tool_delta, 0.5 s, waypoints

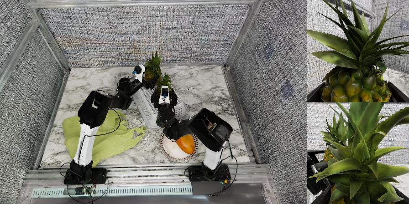R 48 752 563, 5 -6 100, 100 1 -5, 83. L -15 753 694, 76 -20 62, 63 -2 -78, 88. Camera 961, -1 84 55, 100 1 0

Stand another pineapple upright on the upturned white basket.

R500500500500500500510 L500500500500500500505
